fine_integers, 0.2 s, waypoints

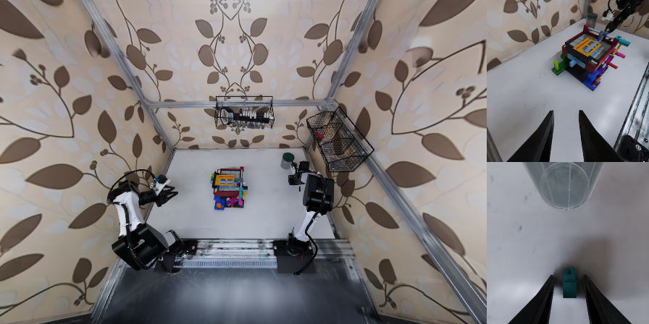R 414 -387 15, 46 4 -88, 8 -100 -1, 42. L 223 315 225, 56 -61 -56, -74 -67 0, 34. Camera -140 -64 896, 64 2 -77, 1 -100 -2
41355,-38705,1499,-30245,-1137,-7470,4181,22331,31490,22502,22773,-10082,12048,3431

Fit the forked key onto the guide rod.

42379,-38803,1277,-30216,-1173,-7675,4188,22339,31479,22520,22762,-10077,12061,3456
